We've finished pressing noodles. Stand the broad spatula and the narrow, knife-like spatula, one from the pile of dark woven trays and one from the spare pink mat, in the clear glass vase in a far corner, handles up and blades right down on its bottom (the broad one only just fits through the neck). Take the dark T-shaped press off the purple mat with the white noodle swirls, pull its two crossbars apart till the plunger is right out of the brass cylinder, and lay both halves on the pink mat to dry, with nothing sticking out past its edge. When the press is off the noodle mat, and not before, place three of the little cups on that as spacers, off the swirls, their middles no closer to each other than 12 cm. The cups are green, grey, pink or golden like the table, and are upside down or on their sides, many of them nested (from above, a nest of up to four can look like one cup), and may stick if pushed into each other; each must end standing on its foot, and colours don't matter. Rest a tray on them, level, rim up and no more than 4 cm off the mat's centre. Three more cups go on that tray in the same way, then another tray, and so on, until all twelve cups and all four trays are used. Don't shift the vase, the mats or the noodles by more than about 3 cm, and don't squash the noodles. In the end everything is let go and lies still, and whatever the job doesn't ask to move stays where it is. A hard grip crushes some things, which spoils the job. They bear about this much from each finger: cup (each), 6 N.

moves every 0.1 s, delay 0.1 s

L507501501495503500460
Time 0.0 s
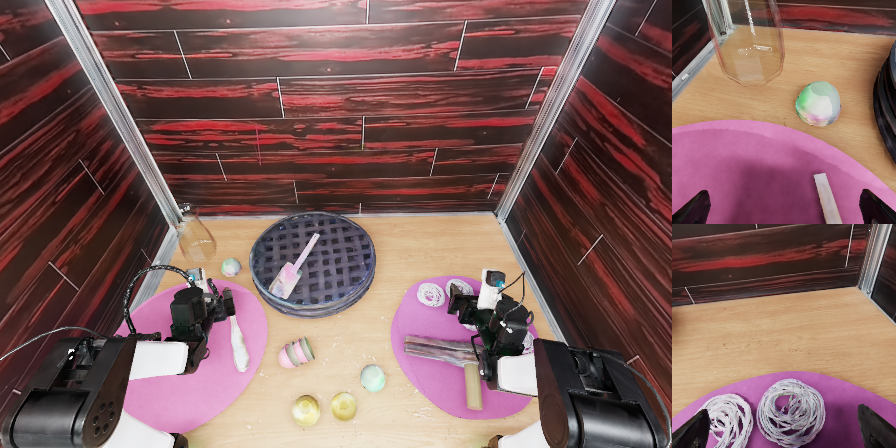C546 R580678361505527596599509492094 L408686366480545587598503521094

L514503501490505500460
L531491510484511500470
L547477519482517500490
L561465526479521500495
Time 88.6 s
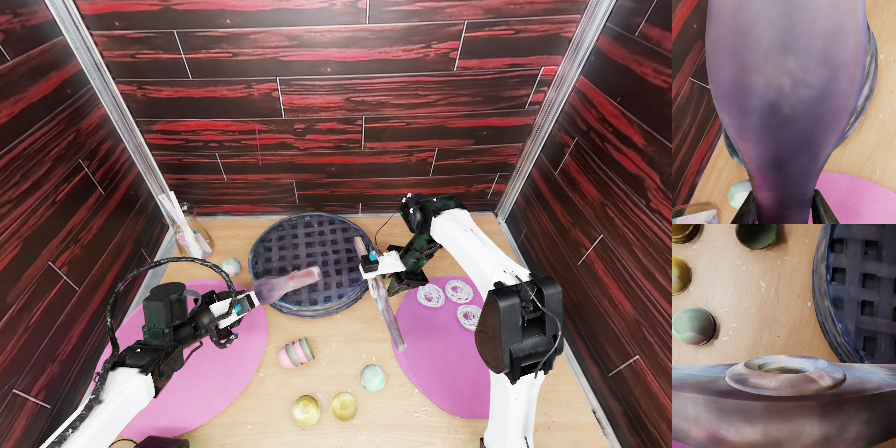C546 R524665352455588489477500597033 L441662346545551573542560432034

L475503488478476504490
L475501488479476506490
L473499488481476507490
L472498488483475508490
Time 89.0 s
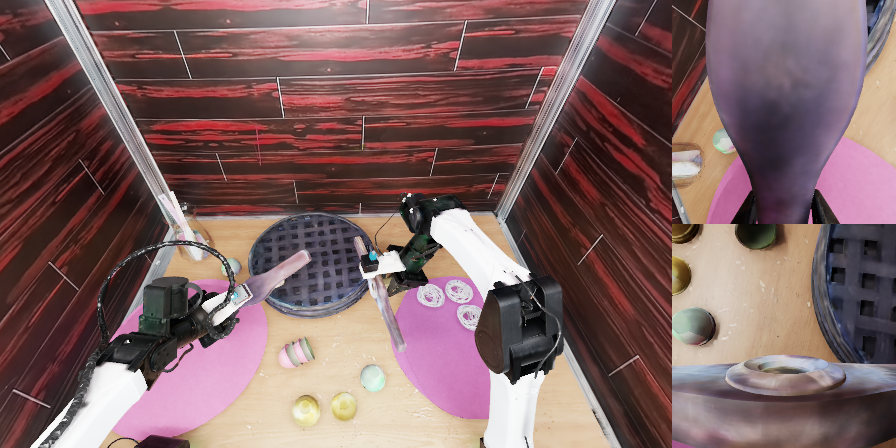C546 R524665352455588490477500597033 L433662342526568569555548432034

L470501487483474511490
L467503486483473513490
L464504485484472517490
L461503485486471519490
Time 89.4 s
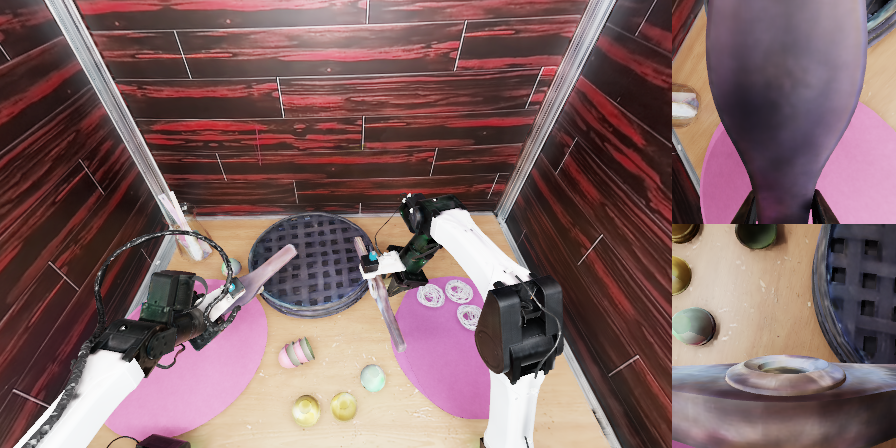C546 R524665352455588489477500597033 L425664338502581559565544438034

L460503484489471523490
L459502484491472525490
L459500484494473528490
L458498485497474530490
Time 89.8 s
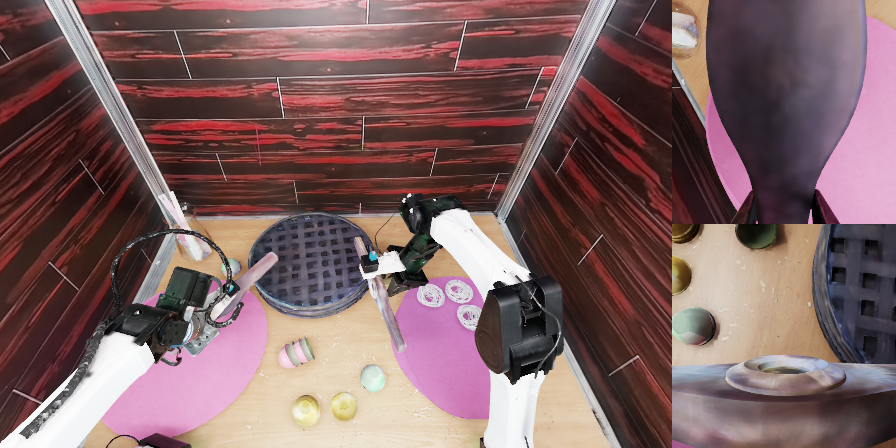C546 R524665352455588489477500597033 L415668333471584545569551448034

L458496487501477533490
L457495487503479535490
L457497485504481537490
L457498483504483539490
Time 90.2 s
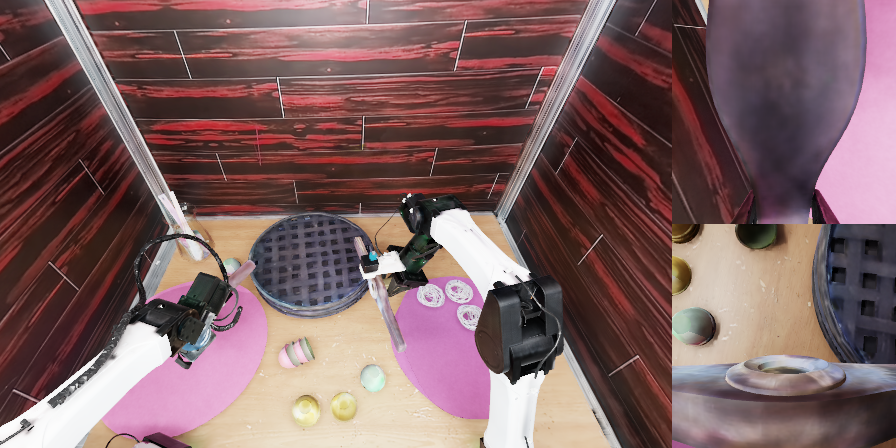C546 R524665352455588489477500597033 L405670329441573536561569461034

L459497483506486540490
L461495485508488541490
L466498489508491537490
L471500493508494533490
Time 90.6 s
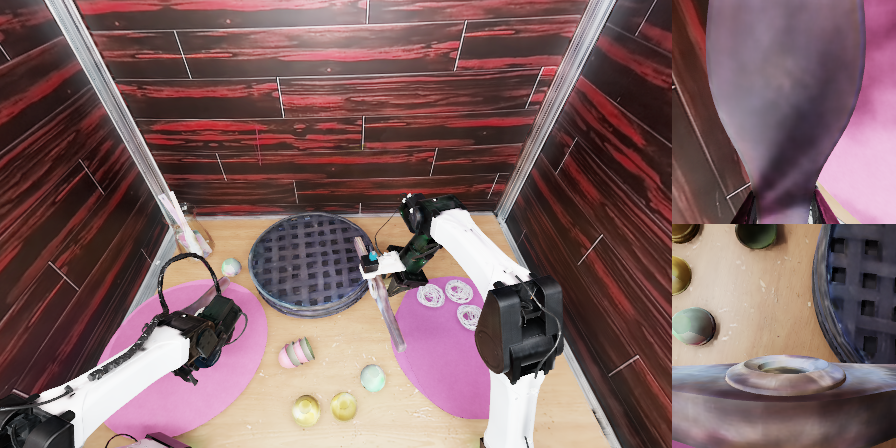C546 R524665352455588489477500597033 L394675322418550527541585467034

L479505497507496526490
L484509499507498521490
L490510503506499516490
L494510503505500513490
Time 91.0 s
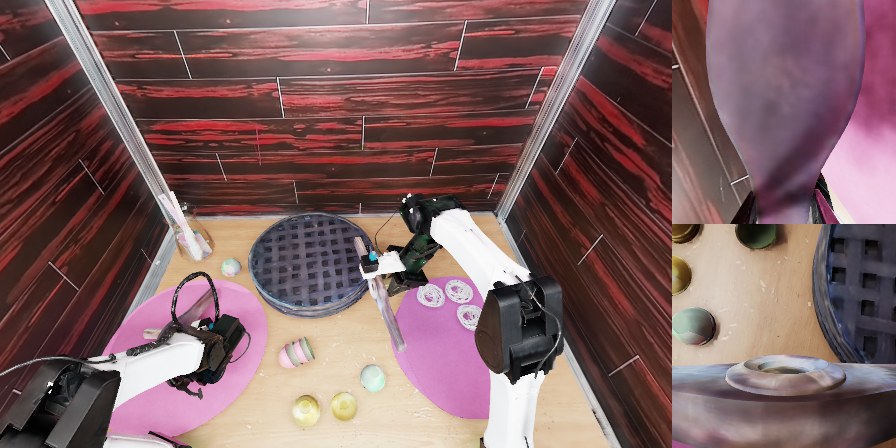C546 R524665352455588489477500597033 L390682320411538525530591470034

L495505504504501511490
L496506502501501509490
L497504500499501507490
L497503499497501506490
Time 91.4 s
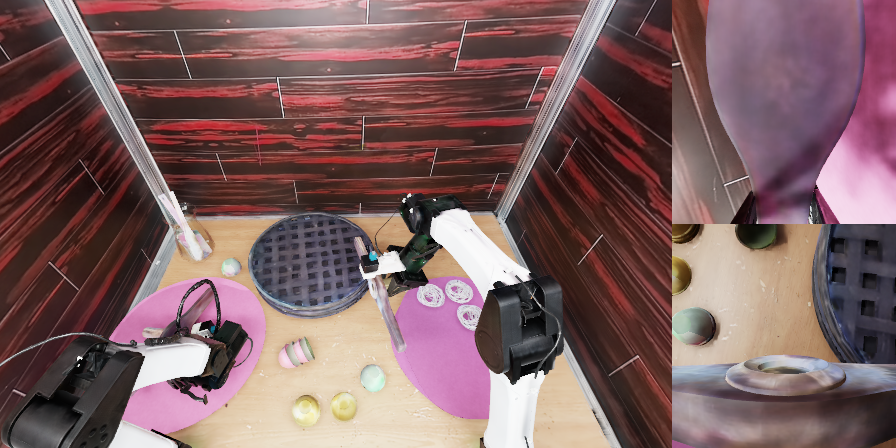C546 R524665352455588489477500597033 L389685321409531527525594476034

L498502497496501505490
L498501496495501505490
L498500496494501505490
L498500496494500505490
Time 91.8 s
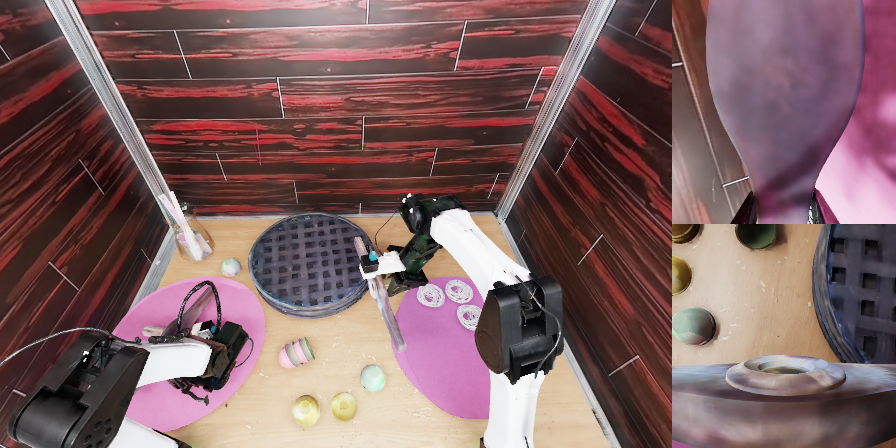C546 R524665352455588489477500597033 L389686322409530528524595478034

L498500496494500505490
L498500496494501505490
L498499497494501504536
L499499497495501503536
L499499497495501502531
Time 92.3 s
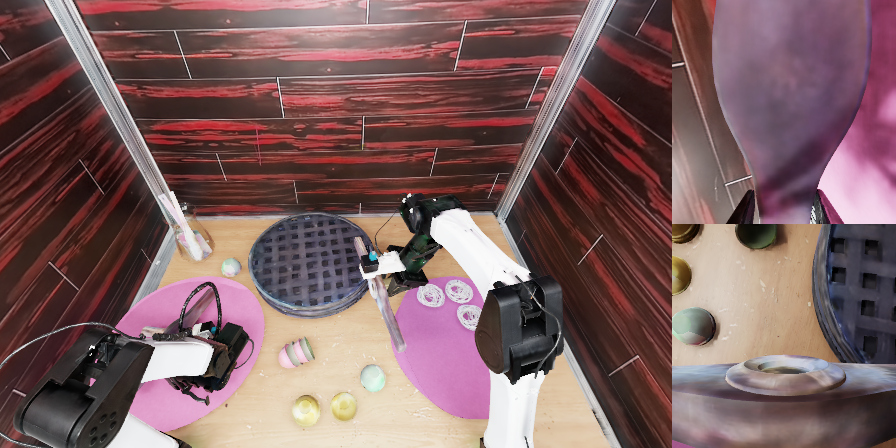C546 R524665352455588489477500597033 L388686321408528527522595476068

L499498498497500502500
L499498499
hold
L500498501
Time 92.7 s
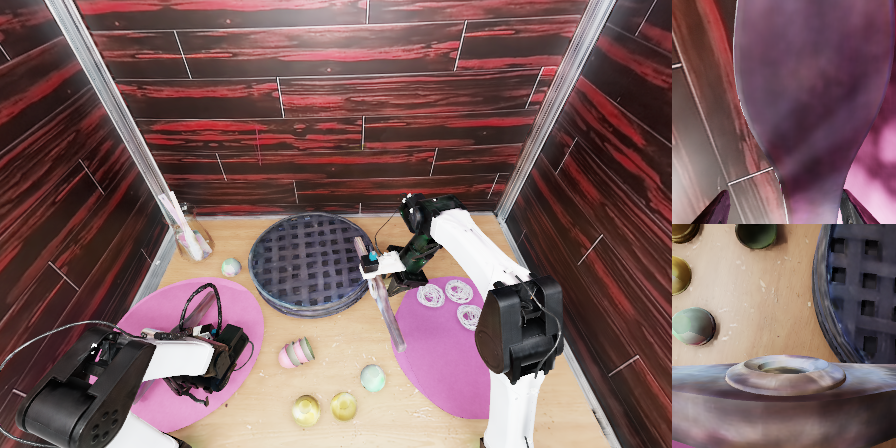C546 R524665352455588489477500597033 L388686321408528526521594473069

L500498501
L500498501
L500498502
L500498502
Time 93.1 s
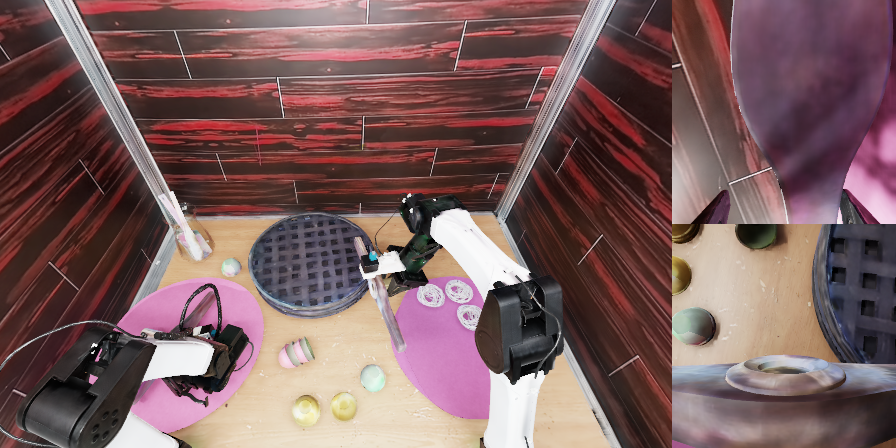C546 R524665352455588489477500597033 L388686321408528526520594473069

L500498502
L500498502
L500499502
L500499502
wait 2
R491500502502503502490 L502500499502499499500
R482501504504505503490 L504500496504498499500
R461502502508507506490 L510501493502498499500
R442500501512508509490 L514501489
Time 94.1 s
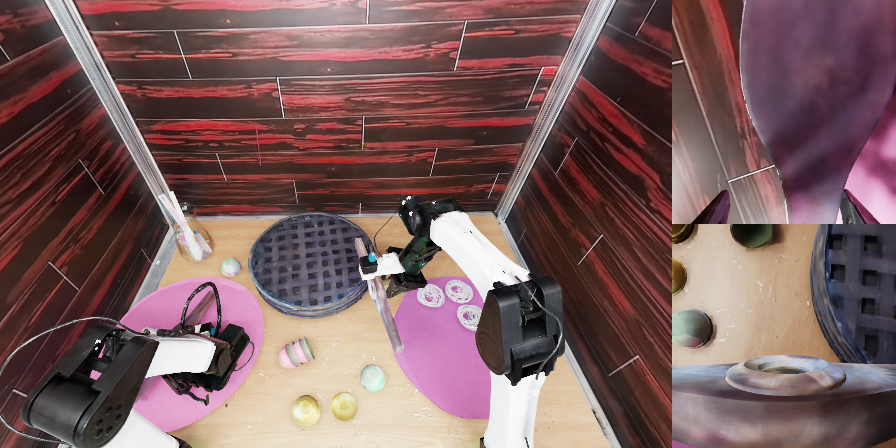C546 R522668352454588492481499598033 L389686321407527526521595476069

R426499498515509512490 L518494486497498499500
R419498500516510514490 L518488482495497499500
R418498505518511515490 L515479478495494496500
R417498509519512515490 L511472474495491493500
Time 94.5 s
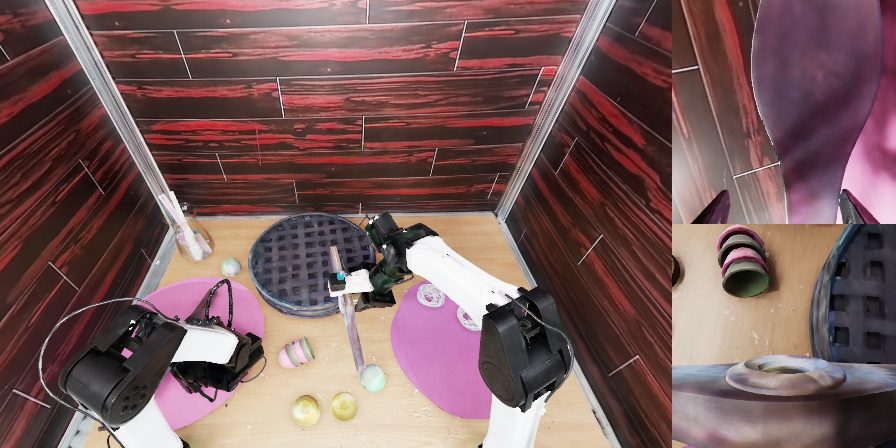C546 R500672344447585500484489598033 L397683321408526529520595478069

R419499509518514514490 L497472467499482485500
R419498508517515514490 L486473462504474478500
R419498507511517512490 L476481457510467471500
R418503506506519511490 L471489455513463467500
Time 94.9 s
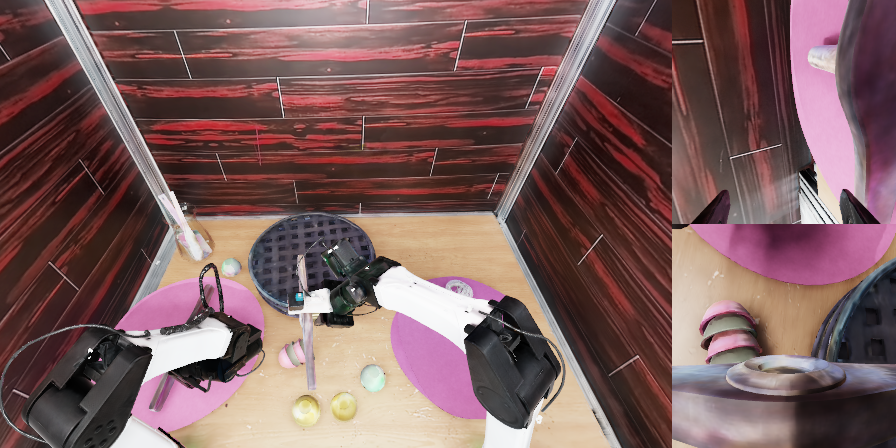C546 R477675339441580512491478597033 L394673316410541517541591497069

R417508506499521508490 L472494458518463465500
R416507507496522507490 L476497463522465465500
R415502507494523507490 L478497470529468469500
R417500504493523506490 L480497477534471473500
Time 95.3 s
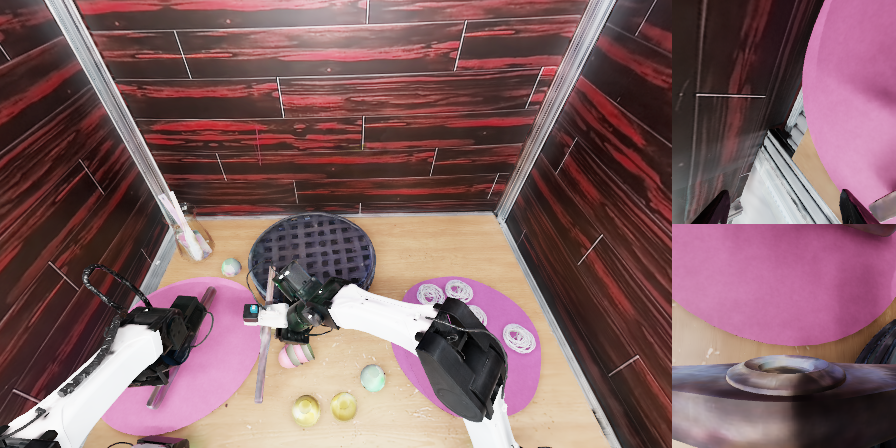C546 R453682335442580514504486599033 L380667303423564494555570545069

R421504500491523504490 L480496483536476481500
R424510495490522502490 L480494488536479488500
R431509496492518503490 L486496496529487493500
R437507498495515505490 L490499501522493496500
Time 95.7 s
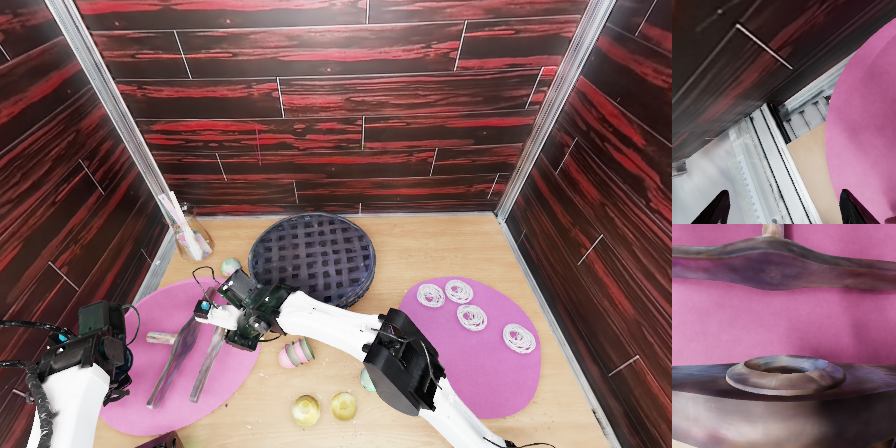C546 R427683333442580514519497598033 L371663291433574493538543582069

R457508502498512504490 L497503509514501496500
R474512505500510503490 L501506513509505496500
R490517506501508501490 L503507513506506496500
R492518508503507502490 L504508512505506496500
